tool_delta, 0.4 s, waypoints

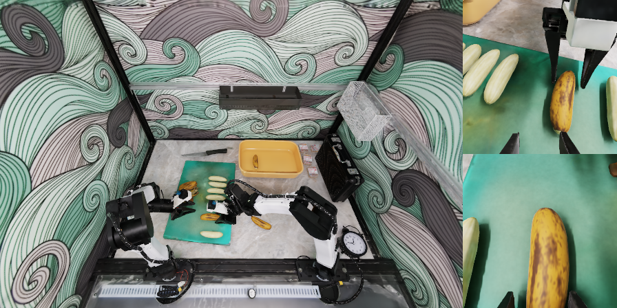R -61 860 345, -70 72 -5, -1 5 100, 42. L -174 806 370, 86 49 17, 21 -4 -98, 30. Camera 892, 0 76 65, 100 0 0

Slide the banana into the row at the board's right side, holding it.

R508507498495508499501 L496513516498502505501
